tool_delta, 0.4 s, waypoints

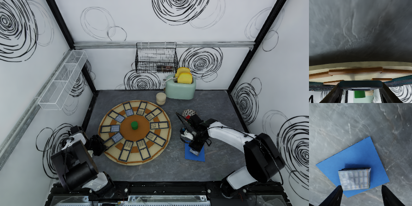R 248 828 356, 0 100 6, 58 -5 81, 63. L -307 836 360, 35 87 36, -65 -5 76, 54. Camera 885, 0 77 64, 100 0 0

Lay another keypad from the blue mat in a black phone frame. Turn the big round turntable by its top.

R491489508506495497501 L500500500500500500489
